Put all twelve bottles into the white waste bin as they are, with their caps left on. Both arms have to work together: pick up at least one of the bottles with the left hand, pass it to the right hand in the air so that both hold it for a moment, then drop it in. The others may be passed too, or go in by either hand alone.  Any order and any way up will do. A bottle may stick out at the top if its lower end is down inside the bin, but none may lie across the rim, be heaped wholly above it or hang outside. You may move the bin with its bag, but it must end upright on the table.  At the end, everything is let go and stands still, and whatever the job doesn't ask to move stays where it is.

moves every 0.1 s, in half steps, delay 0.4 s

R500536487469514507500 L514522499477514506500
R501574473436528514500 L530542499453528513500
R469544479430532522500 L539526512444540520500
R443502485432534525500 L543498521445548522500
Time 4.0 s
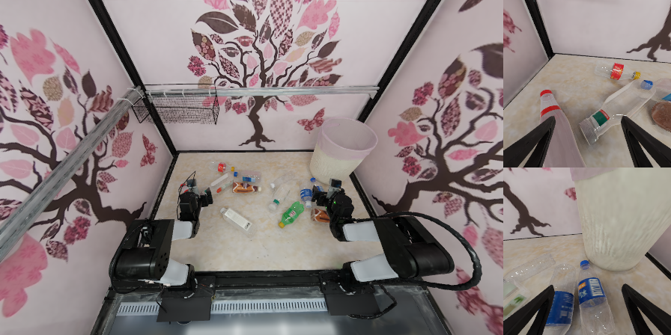C550 R591672363506526596600505492090 L434677359487537592599498514090

R423488478432532525500 L542488520445552524500
R419492468429534524500 L543494508441554523500
R420510457421538521500 L541504500437554524500
R418526451415538516500 L541518493431556523500
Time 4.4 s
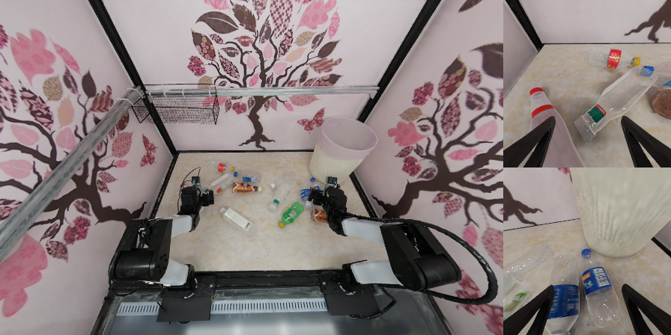C550 R586676363509547588598510485090 L437680362495551586600505503090

R417530449414538511500 L537522485428556523500
R418524448415538510500 L536518481428556523500
R424526449421536508500 L538512479430556522500
R431528451427532506500 L538510477431556520500
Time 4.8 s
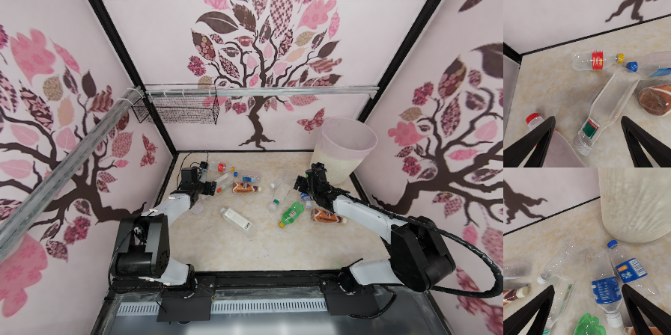C550 R567668366506570571594520472090 L442673370506568573597514478090

R448534452438526500500 L534514475436552516500
R459534456446522498500 L530520473439546514500
R477536462458516493500 L526526468444538510500
R487534469468512493500 L523528471451532509500
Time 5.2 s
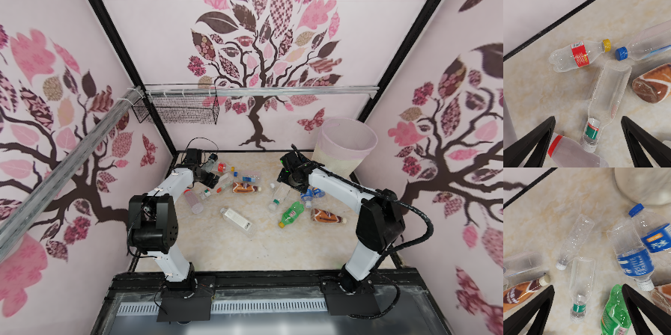C550 R549670367507590542588515454090 L446671376512586550586516452090

R501524473478508492500 L519530469461524506500
R507512476484504493500 L513532471467516504500
R509502482491502495500 L507524471476510502500
R507500486493502495500 L502514475483506501500
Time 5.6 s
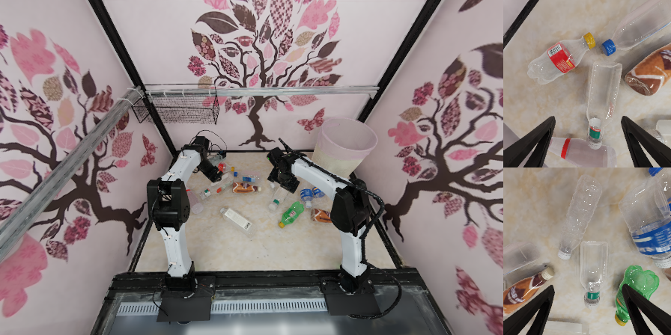C550 R539675366507597522583506445090 L450673381514595527573509433090

R505500488493502495500 L502504475488506502500
R507502486493502495500 L503500479490504500500
R505502491493502495500 L502500480490504500500
R505504493 L502500480490504500500
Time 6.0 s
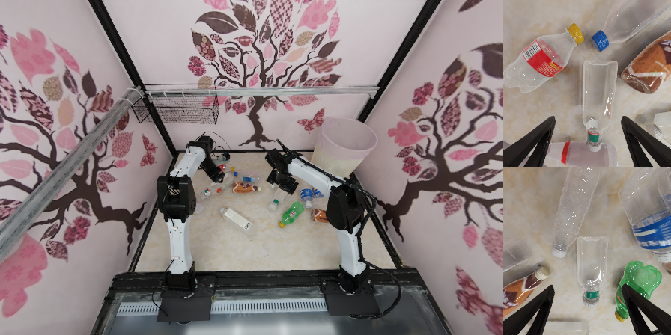C550 R539677364509598517582502443090 L452677380514598516568502427090

R503502497 L503500485493502501500
L502500490
L502502496
hold
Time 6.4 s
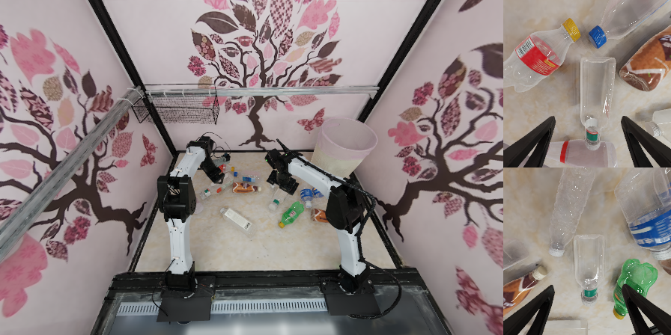C550 R540677363510598514582500442090 L452677379514598513568501426090

hold
hold
hold
hold
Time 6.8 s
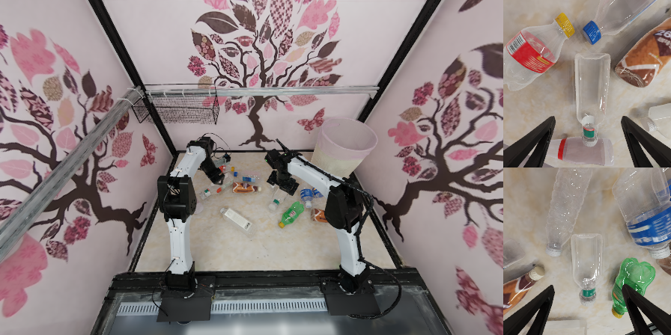C550 R540678362511599513582498442090 L453677377513598511567499426090

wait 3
R495530504504498502500 L500530500503500500500
R491560508508498504500 L502562499506500501500
R494586505505498503500 L503584495
R498586507 L507576499507500499500
R499572514505498503500 L510550515513500500500
R502566512503500500500 L510542518510500500500
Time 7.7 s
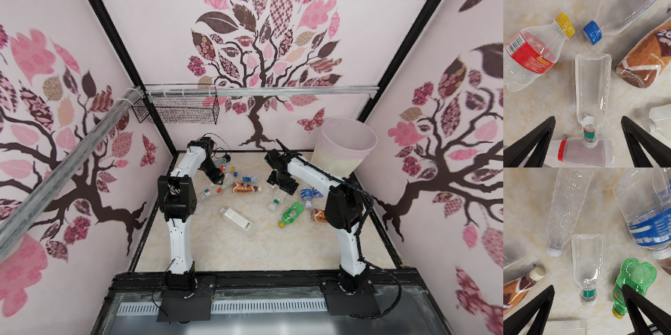C550 R540679362511599513582499442090 L453679377513599510567499426090

R504552507 L506536511
R507540499499498498500 L503536500500500500500
R509524498499498498460 L502530493497498500460
R507516499500498500460 L502520493497498500460
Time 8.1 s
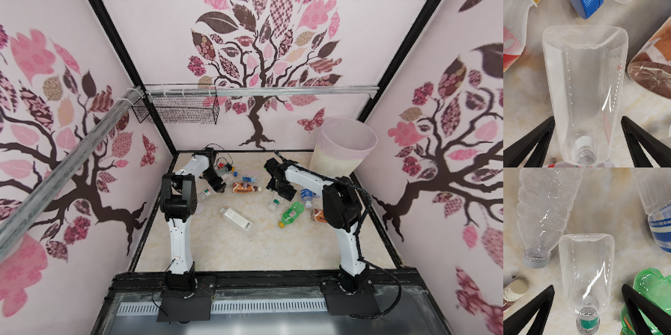C550 R540692362511599513582499442090 L453693375513599509566498425090

R506512498499498498462 L501512492497498500464
R507512496499498498477 L501510492497498500479
R509512495499498498478 L501510492497498500480
R507512496499498498478 L501510492497500500480
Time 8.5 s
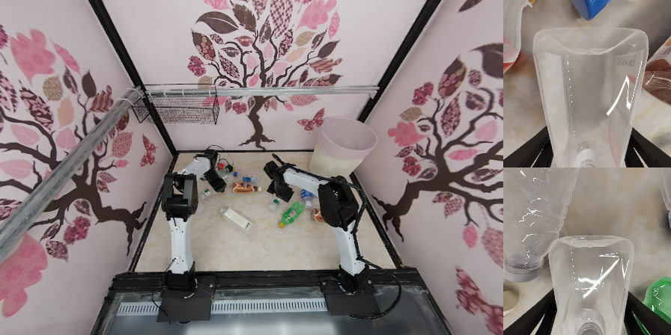C550 R539696362511599513582499442066 L454696376513599510566499425066

R509512495 L501510492
R509512495 L501510492
R509512495 L501510492
R509512495 L501510492
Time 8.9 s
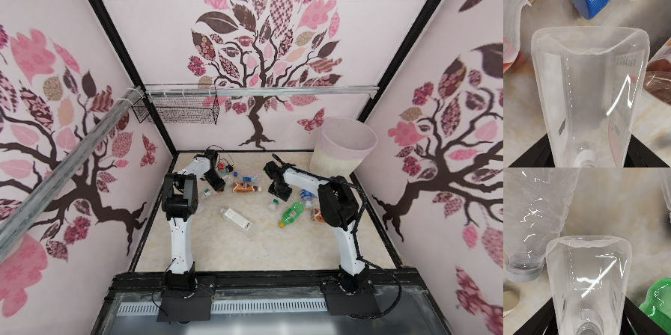C550 R539697362511599514582499443057 L454696376513599510566499425057

R509512495 L501510492
R509512495 L501510492
R509512495 L501510492
R509512495 L501510492
R509512495 L501510492
R515480490496496495490 L509478482493498495490
R521448488495492494490 L517444473490496490490
R529400504507488496490 L550404479494494474490
R535350520520484502490 L582364492504492458490
R544306544539482509490 L616344503519492441490
R550280557550482513490 L641336501525492430490
R561278559554482512490 L655344494526494424490
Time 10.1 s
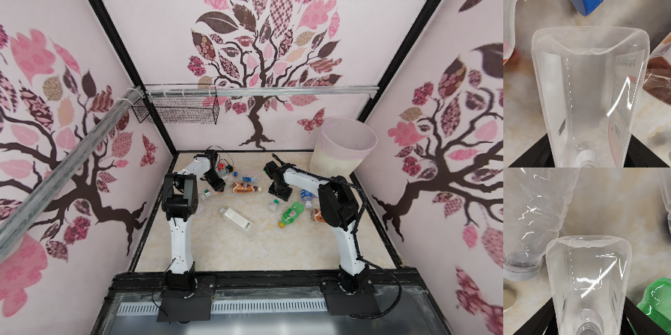C550 R540696361512599512583497445057 L454695374514599507567496426057

R565290558554482510490 L662362489524498418490
R570300554555484507490 L660374487519502417490
R570302554556484505490 L659372488519504417490
R571296555558486504490 L658356494521508415490
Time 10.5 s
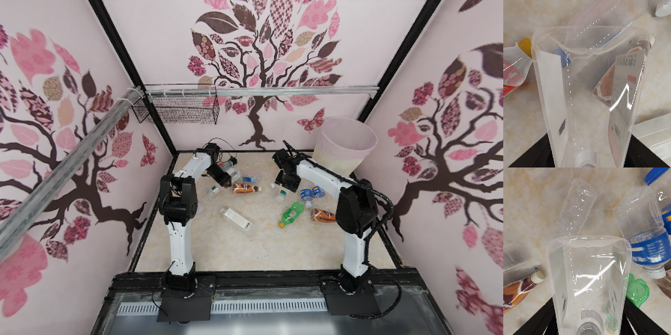C550 R546673367506596526587508451057 L469679374536592513567484428057

R571290558561486504490 L658340494523512414490
R571288558562486503490 L656324491521518413490
R571290555564484502490 L651314485520524414490
R573292557565482501490 L644304480519528417490
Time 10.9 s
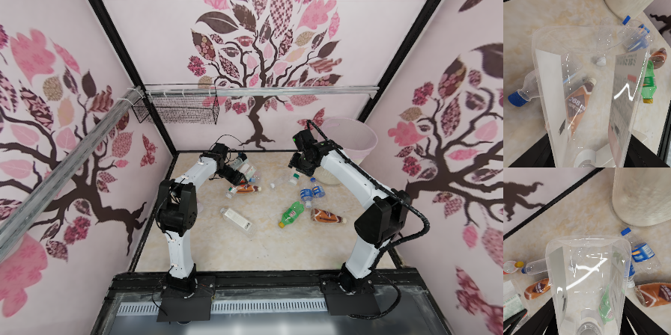C550 R558647375501588548589522459057 L492669370565574517559465428057

R574292561568482498490 L638298472519532419490
R575302576572480493490 L627312468518536428490
R576322593572478487490 L615330467516536435490
R584372618572478480490 L596368478514534447490
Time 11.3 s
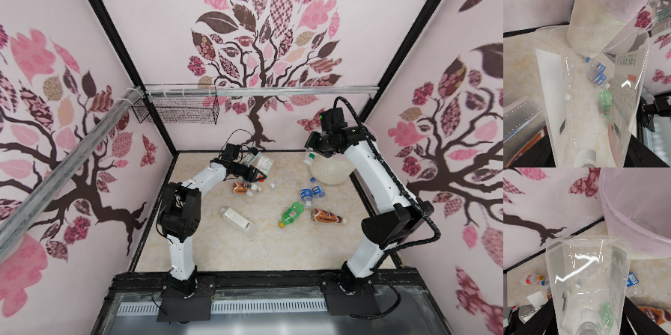C550 R571621385499573568590531468057 L516654368588545515539449424057

R594404633572478474490 L577396483511528457490
R600448630567478471490 L552428488511522470490
R603472625567478468490 L535446492511514478490
R591504604556482470490 L516452494513510484490
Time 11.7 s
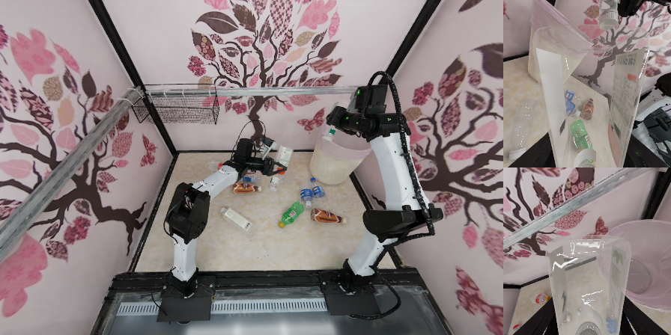C550 R587594397499549587592535482057 L536634364599515502510443419057

R578514589548484473490 L506454495513506487490
R551502562539486478490 L500452497514504489490
R534490545531488485490 L499454498515502490490
R512464524528490490533 L499458498515502490490
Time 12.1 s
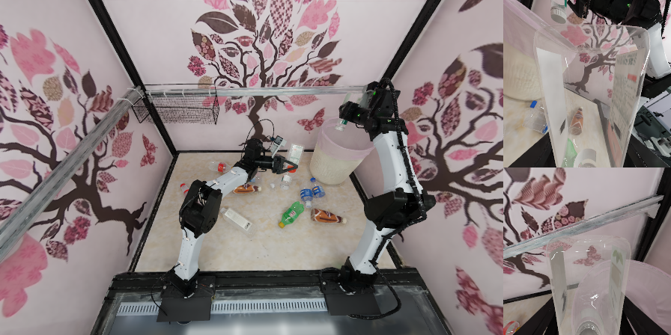C550 R607598416499531595596527492057 L546631363600503493496440420057

R499446511526492491533 L499460498515502490490
R474458490520482499526 L499464498514502491490
R455480477514474507500 L499474498509500495490
R427482443508464516500 L498488501
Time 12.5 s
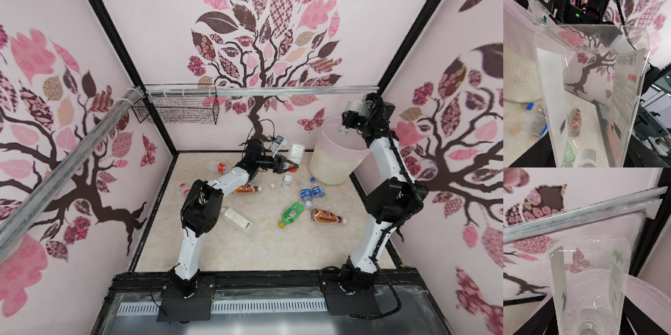C550 R618610426499525597598520496060 L546630362600501492494440420057

R408446413512458521500 L498496501
R384390381523452525500
R364352363532448526500
R354354351533442530500
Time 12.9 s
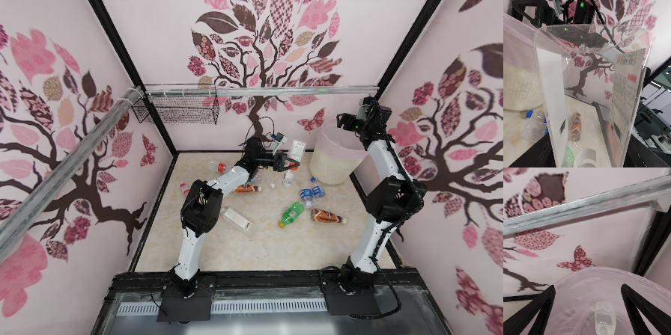C550 R616617427492526596598522502088 L546626362600498490491445417057

R347374346529436533500
R352410339526430535500
R364434332523426538500
R377454329524426535500
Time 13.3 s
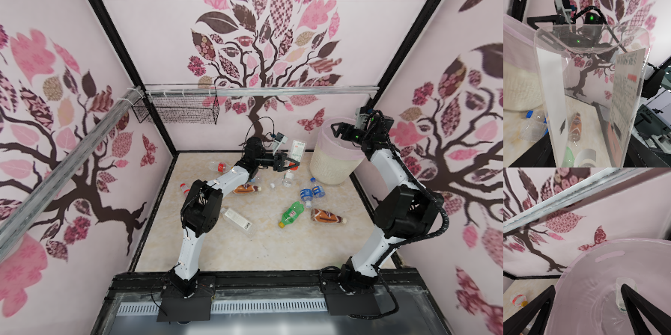C550 R603616410472527592592535518088 L546626362600498490491445417057

R386458330525426531500
R390464363526438522500 L499496498
R391468396527448517500 L499496498
R388470442522460511500 L499496498
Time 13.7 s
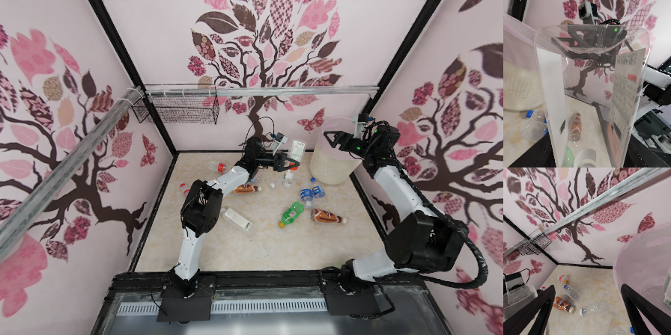C550 R583611388443515581575550544088 L546626362600498490491445417057

R391476471518470506500 L499496498
R408470495515482503500 L499496498
R426476514511492501500 L500496497
R443474519511498501500 L500496497
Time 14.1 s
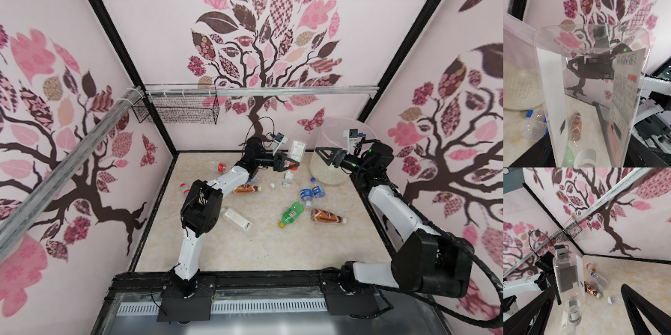C550 R566614371422504563553558562088 L546626362600498490491445417057

R447468515511496501500 L499496498
R467464507514498501460 L499496498
R483462504514498501460 L499496498
R497460500514500501464 L499496498
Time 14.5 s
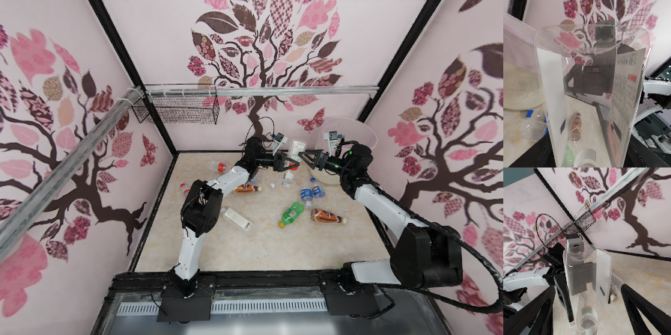C550 R550617369415503552544558568088 L546626362600498490491445417057

R499460498515500503473
R499460498515500503473
R499460498515500503473
R499460498514500501490
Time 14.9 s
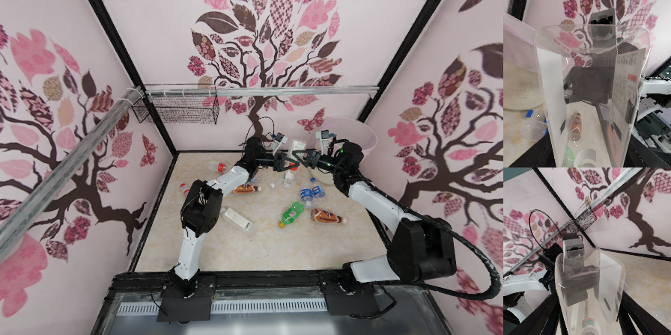C550 R544618371414503551543559568064 L546626362600498490491445417057

R499464498514500501490
R502470499511500501490 L502504499
R502476499510500502490 L503510500
R500480497508500501490 L503514500
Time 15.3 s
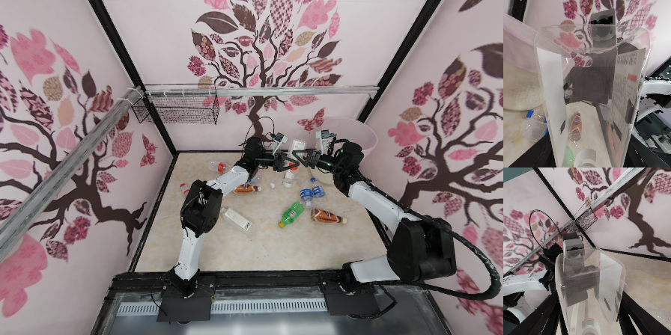C550 R544617371414503551543558569063 L546625362600498491491446417057

R499480496508500501490 L503514500
R500482497507500502490 L503514500
R500484497506500501490 L503514500
R500484497 L503516500
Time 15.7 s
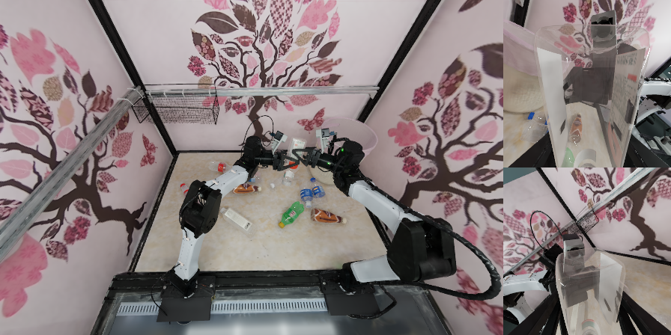C550 R544615371414502551543557571063 L546624362600497492492447416057

R500486497 L502516499
R500488497 L502516499495502504490
R500488497 L502518499495502504490
R500488497 L502518499495502504490
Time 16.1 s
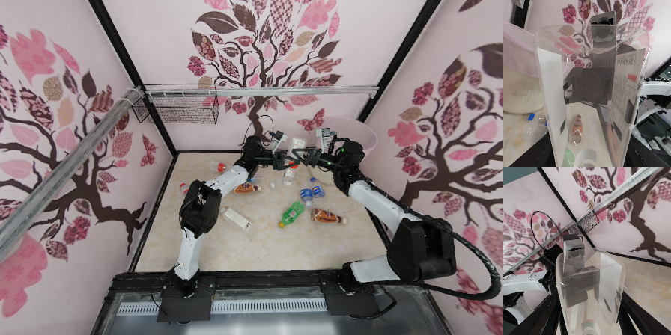C550 R544614371414501551543556571063 L546623362600497492492448415057

R500490497 L502518499495502504490
R500490497 L502516499495502504534
R500490497 L502516499495502504534
R517494496500504497490 L484530493497506505526
R533530499488508492490 L465534492501506504500
R565518522484522484490 L429562496507500512500
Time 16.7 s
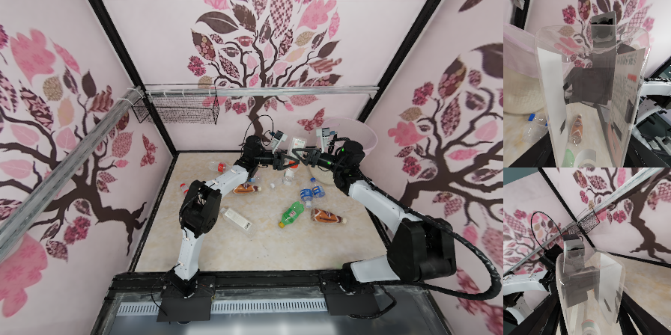C550 R544614371414500551543555572063 L546623362600497492491448415060

R590484537489536480490 L401574499515492521500
R604442551498546476490 L388558481533488530500
R608428559500550472490 L395530457550488539500
R605438571496552470490 L418516432561498546500
